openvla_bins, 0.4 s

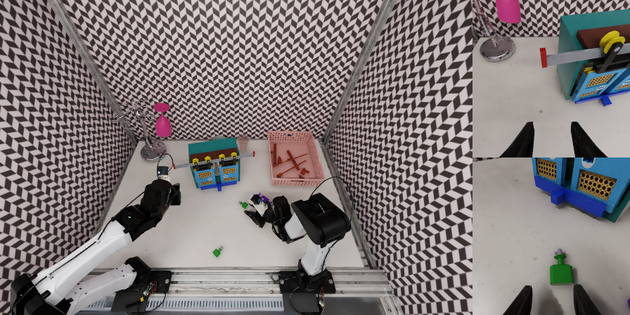R 59 234 909, -75 -11 65, 55 -65 53, 41. L -250 111 784, 1 -34 94, 100 -1 -1, 36. Camera 878, -1 -64 -77

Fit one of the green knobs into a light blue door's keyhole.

121 129 135 127 128 127 110 128 128 128 128 128 128 100
